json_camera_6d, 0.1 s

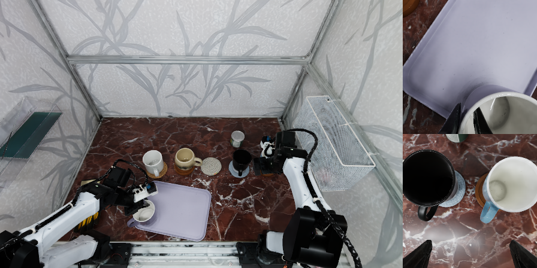R 273 141 828, -6 28 96, 99 -10 9, 93. L -231 289 809, 49 43 76, 34 71 -62, 17. Camera 877, 0 -64 -77
{"right": {"position": [0.273, 0.141, 0.828], "rotation": [-0.120, -0.954, 0.275, 0.991, -0.099, 0.092], "gripper": 0.093}, "left": {"position": [-0.231, 0.289, 0.809], "rotation": [0.804, -0.560, -0.201, 0.337, 0.708, -0.621], "gripper": 0.017}}

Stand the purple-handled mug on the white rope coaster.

{"right": {"position": [0.273, 0.141, 0.828], "rotation": [-0.122, -0.954, 0.275, 0.991, -0.099, 0.093], "gripper": 0.093}, "left": {"position": [-0.230, 0.284, 0.811], "rotation": [0.805, -0.556, -0.208, 0.336, 0.715, -0.613], "gripper": 0.000}}
